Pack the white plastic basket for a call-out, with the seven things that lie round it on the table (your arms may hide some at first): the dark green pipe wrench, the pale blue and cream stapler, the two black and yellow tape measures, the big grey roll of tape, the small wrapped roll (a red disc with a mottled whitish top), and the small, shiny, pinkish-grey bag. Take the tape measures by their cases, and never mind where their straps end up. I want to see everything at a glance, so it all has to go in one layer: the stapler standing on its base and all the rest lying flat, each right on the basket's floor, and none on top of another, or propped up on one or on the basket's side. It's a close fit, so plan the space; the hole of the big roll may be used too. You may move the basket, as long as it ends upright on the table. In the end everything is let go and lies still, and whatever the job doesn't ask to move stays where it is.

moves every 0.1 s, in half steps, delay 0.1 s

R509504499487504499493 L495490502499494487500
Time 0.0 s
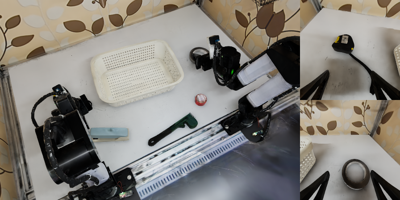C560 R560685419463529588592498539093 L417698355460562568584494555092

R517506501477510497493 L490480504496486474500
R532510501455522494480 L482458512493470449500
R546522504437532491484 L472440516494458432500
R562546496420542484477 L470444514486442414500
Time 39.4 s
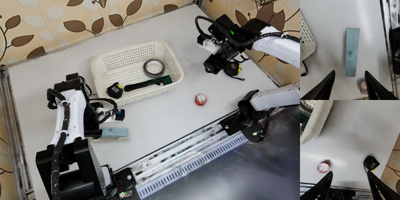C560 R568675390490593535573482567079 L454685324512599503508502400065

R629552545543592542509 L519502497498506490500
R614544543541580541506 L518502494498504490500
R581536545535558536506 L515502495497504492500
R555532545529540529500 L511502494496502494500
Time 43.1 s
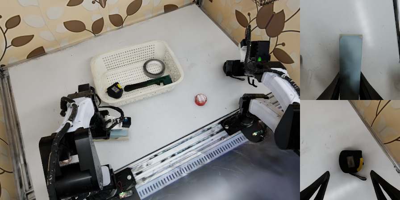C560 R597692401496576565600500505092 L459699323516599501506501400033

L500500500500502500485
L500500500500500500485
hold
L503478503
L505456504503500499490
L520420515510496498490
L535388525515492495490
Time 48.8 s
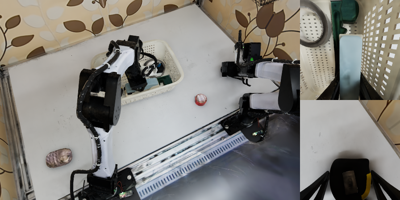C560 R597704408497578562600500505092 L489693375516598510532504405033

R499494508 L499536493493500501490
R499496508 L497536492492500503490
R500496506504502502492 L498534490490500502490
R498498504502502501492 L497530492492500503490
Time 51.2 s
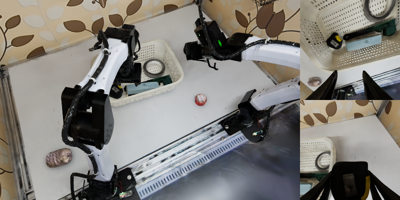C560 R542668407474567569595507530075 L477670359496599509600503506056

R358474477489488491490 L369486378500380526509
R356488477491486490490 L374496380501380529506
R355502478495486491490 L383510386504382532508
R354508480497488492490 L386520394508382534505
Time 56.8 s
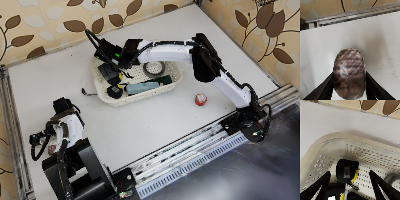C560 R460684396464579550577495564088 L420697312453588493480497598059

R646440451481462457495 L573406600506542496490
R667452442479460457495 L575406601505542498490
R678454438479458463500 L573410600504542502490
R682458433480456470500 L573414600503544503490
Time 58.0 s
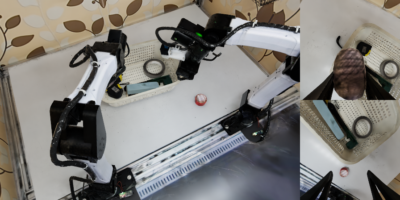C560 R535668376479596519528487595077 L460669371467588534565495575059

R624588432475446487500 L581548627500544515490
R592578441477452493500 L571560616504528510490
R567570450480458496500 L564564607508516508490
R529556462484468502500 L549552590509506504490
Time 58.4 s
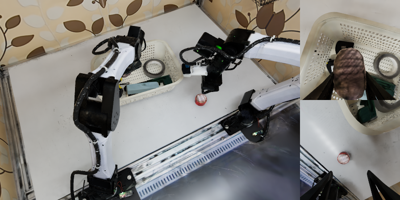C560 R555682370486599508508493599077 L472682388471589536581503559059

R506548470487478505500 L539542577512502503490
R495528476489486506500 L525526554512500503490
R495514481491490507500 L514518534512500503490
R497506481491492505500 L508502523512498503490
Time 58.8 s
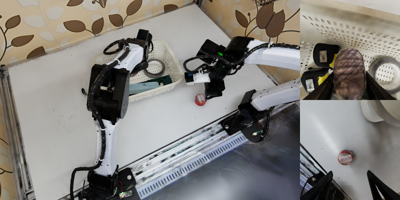C560 R557688368485599505500495600077 L478693397472589537583503556059

R502506479490494502500 L506494518510498502490
R506508476488494502500 L502494510507498503490
R506508476488494502500 L502496505505498504490
R507506479489496500500 L503498503503498503490
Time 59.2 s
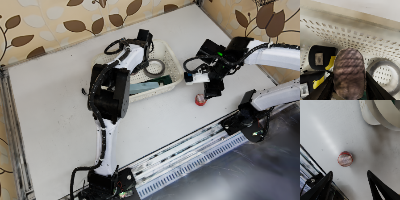C560 R557689367483599503498496600077 L478693399473587540583500556059

R504502484493498501500 L501496503502498505490
R504500491 L501496503
R505500493 L498496504
R505500498 L497498503
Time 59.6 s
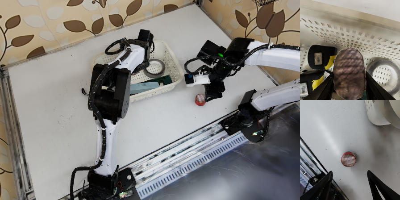C560 R557689366482598501497499600077 L479693399472587540583501556059

R504502500 L496498505
L497496503
L498494504
L500494504
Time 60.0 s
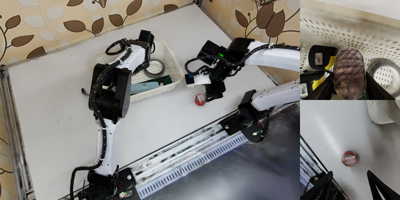C560 R557689366482598500497500600077 L478693399470587540582502557059

L501494503
hold
hold
hold
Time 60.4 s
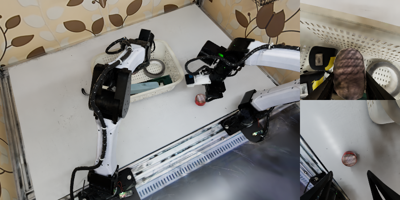C560 R557689366483598500497500600077 L478692400470586541582501557059

R496518500 L502512494501510498490
R494538500 L504522491501518498490
R487558499 L505542489501520498490
R479568504 L509542495503518497490
R473556508503500503492 L511524509509514493490
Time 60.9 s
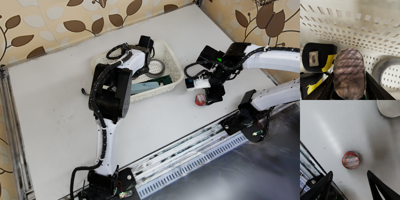C560 R559697364486599497496502600077 L478701397471587539585505552059

R470540514506502507492 L513514516511510494490
R470518514507502509495 L512504514509508493490
R476506512508502508500 L510500508507506494490
R484500508505502504500 L506502502502506494490
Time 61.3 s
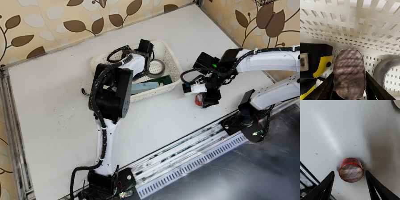C560 R557702365485599498496501600070 L479702399472586543586502551059

R489500506 L505502498502506496490
R491500505 L505502498500506496490
R491500505 L506502496500506496490
R492500503502502501490 L505500498
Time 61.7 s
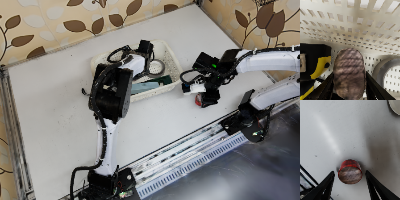C560 R556703365484599499496501600070 L479703399473586544587501550059

R494498504501502503490 L503496499
R494498504501502503467 L500492500501502498518
R497498503502500501472 L501492498501500498518
R497498501502500501484 L498492499501500498514
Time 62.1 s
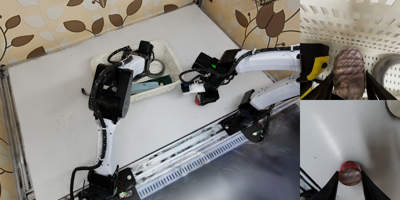C560 R555703365483599500497500600049 L480704399475586544588500548069

R499498502500500500484 L496490498
R498498499500500500485 L496470500
R498498499 L496450500
R497476503502500505490 L493422495
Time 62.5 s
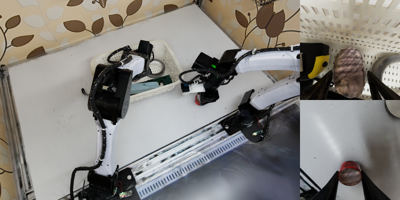C560 R555703366484599500497500600049 L480702398476587544588500548076

R496452505503500508490 L492400494
R491406516513500525490 L486384481
R488372523522502540490 L477382467
R482356532525502543490 L465408438
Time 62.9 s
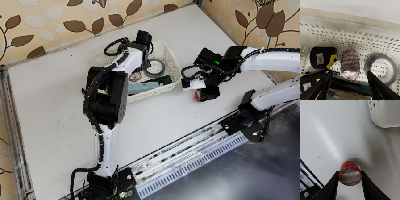C560 R553694367475597505498494600049 L479687397477586546588498548076

R477358534524500540490 L458432419492500503500
R450382546510498522490 L446458391490500502500
R430402558501496507490 L438474372488500504500
R403430570488496486490 L433480359488502502500
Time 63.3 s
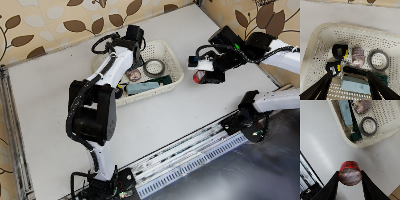C560 R548670375456588519504481598049 L472674384477585547587497549076

R391448578480496474490 L430474360491502501500
R386478580478498469490 L427478359489504500500
R391500578479500467490 L425484358486504498500
R410540571482500471490 L423496357481506499495
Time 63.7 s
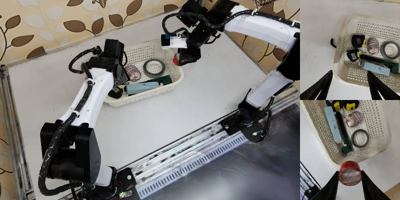C560 R527663390468594510502490599048 L459667361477586545587497550076

R420572566483502473490 L424506355477510497495
R437598556487502479490 L430514362474512496500
R443606554489502485490 L435518371473516493500
R452594547495502491490 L450522390473518491500
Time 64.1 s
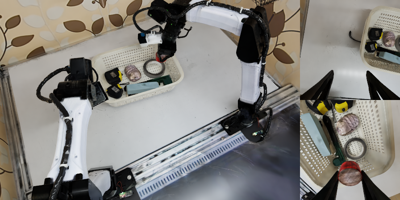C560 R511676402480598502501498600048 L444664338476588541585498552072

R453578545 L463524407473520491500
R468558534 L482522434478522491500
R479544524503502503490 L491520453482520490500
R490524518 L503516473488516493500
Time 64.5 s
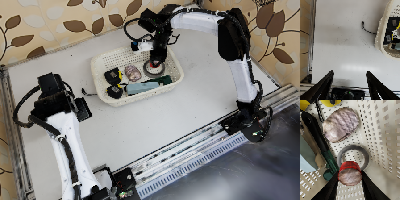C560 R505689406484599500501500600048 L435665324479592533586501551072

R497518512 L509514489492512492500
R504518506 L510510496494510493500
R507518505 L507510499494506493500
R509518504 L504510500495504496500
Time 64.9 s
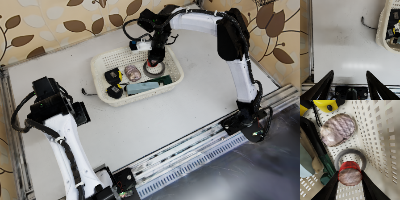C560 R503689408481598502501498600048 L435666321482593532589501546072

R510518502498502495490 L504508500495502496500
R510518502 L504508502495500496500
R508512501 L504508502
R506506502 L502504501
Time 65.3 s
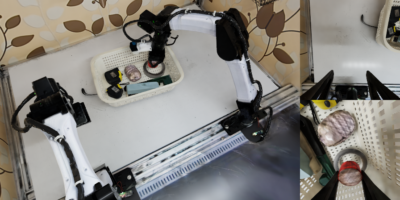C560 R504691408483599501502499600048 L435667321484594530589501545072

hold
hold
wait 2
R501522498
R502544501
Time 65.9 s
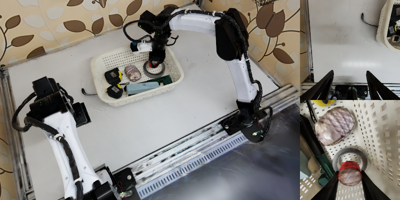C560 R504692408483599502502499600049 L435667321484594530589501545072

R500554500
R496550505
R491528507
R491510507
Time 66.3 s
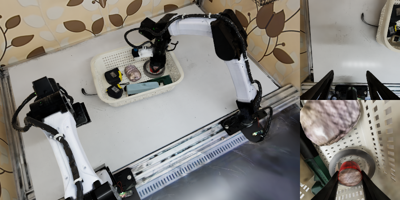C560 R505701407485599500502500600049 L435667321484594530589501546072

R491498507
R494498504
R497498503
hold
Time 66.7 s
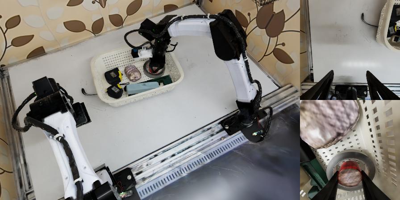C560 R504701408483599501502499600049 L435667321484594530589501546072

hold
hold
R500498500498500499514
R500498500498500499507
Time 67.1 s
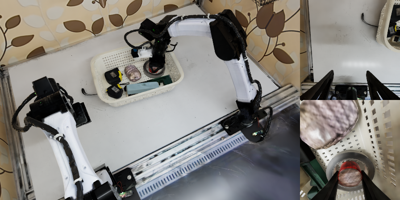C560 R504701408483599501502499600049 L435667321484594530589501546072

R500498500498500499505
hold
hold
hold
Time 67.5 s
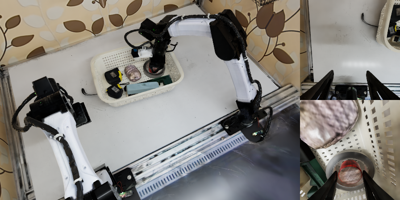C560 R505701408483599501502499600056 L435667321484594530589501546072

hold
hold
hold
R500478500
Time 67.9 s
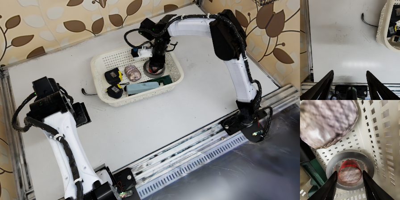C560 R504701408484599501502499600056 L435667321484594530589501546072

R498456499
R498418499504512506500
R502390496507526509500
R519376491509534510500
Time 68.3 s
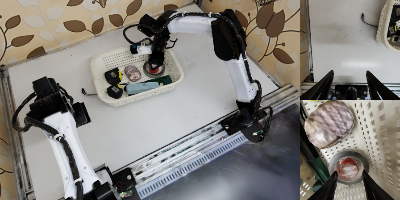C560 R504696409483599501504499600056 L435667321484594530589501546072

R527358492512540514500
R555370488514536514500
R579396483512532512500
R616426472510530506504
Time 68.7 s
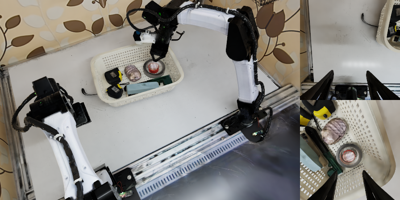C560 R510676407477597509522496597056 L435667321484594530589501546072

R640444472507530503500
R653452471509536504506
R655452472510542506500
R658462469508554508505
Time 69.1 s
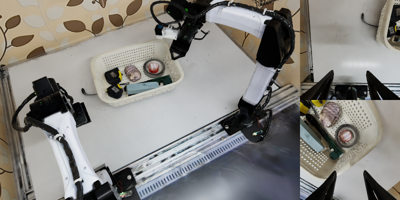C560 R533669401478597514539495592062 L435667321484594530589501546072

R660474469505564509500
R654488469503572508500
R646498468503576508500
R622504473503570508500
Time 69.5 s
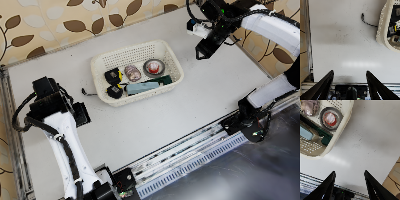C560 R556665397480595521565497576065 L435667321484594530589501546072

R605506477503564508500
R576506484501548507505
R557506487502536505505
R532506492501520503500
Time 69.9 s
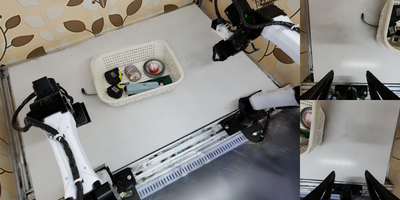C560 R572665394483595528585500552068 L435667321484594530589501546072

R516506494502512501500
R506504496502506501500
R505504498
R503504497
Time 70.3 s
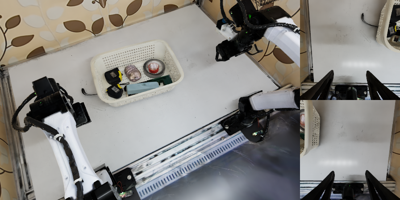C560 R575665393485595528588500547069 L435667321484594530589501546072

R503504497
R503502499
hold
R498498504
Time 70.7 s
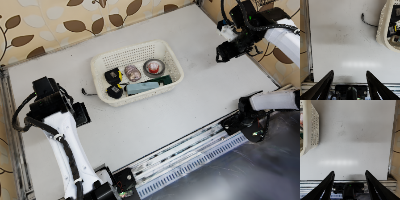C560 R575666392485595528589501546069 L435667321484594530589501546072

R498500504
hold
hold
hold
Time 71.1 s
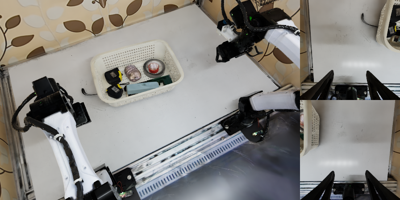C560 R575666393484594529589501546069 L435667321484594530589501546072

hold
hold
hold
hold
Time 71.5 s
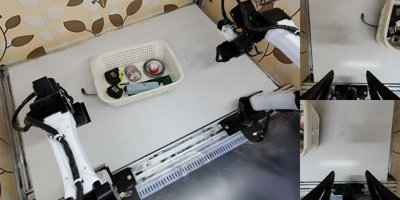C560 R575666393484594529589501546069 L435667321484594530589501546072

hold
hold
hold
hold
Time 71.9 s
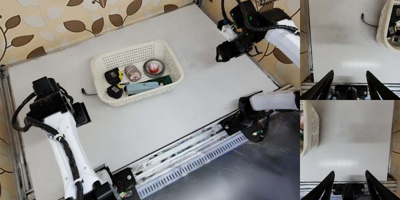C560 R575666393484594529589500546069 L435667321484594530589501546072

hold
hold
hold
hold
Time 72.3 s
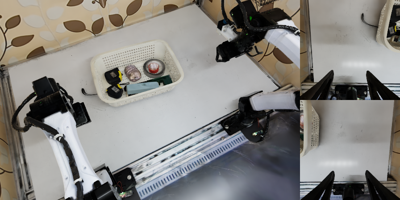C560 R575666393484594529589500546069 L435667321484594530589501546072

done
